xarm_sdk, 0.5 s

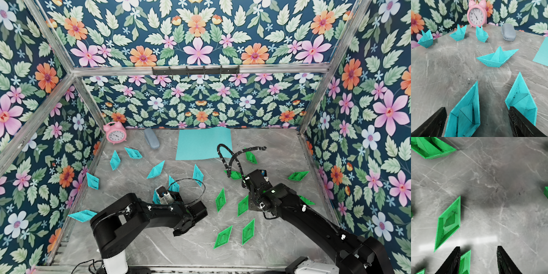R 251 -208 116, 37 -9 -92, -9 -99 6, 41. L 283 194 79, 73 60 -34, 63 -78 -3, 74. Camera -85 -24 910, 65 4 -76, 2 -100 -3
right.set_servo_cartesian([251.5, -208.2, 115.9, 176.2, -22.1, -3.9])
right.set_gripper_position(375)
left.set_servo_cartesian([282.9, 193.6, 78.7, -174.8, -70.1, 34.0])
left.set_gripper_position(678)

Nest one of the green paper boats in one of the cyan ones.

right.set_servo_cartesian([188.5, -181.3, 103.4, 170.0, -1.6, -10.6])
right.set_gripper_position(372)
left.set_servo_cartesian([265.7, 207.2, 81.5, -166.6, -73.5, 29.6])
left.set_gripper_position(672)
